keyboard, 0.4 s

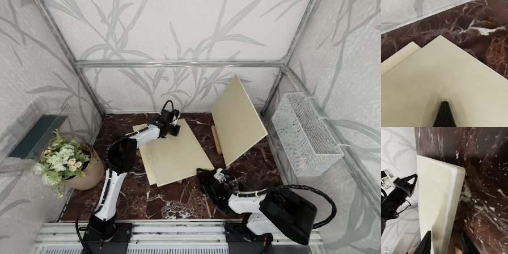R 41 803 368, -36 48 80, 17 88 -45, 36. L -97 824 677, 29 74 61, 90 0 -43, 0. Camera 880, 0 77 64, 100 0 0

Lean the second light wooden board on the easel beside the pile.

R> d2 r7 w1 L> r1
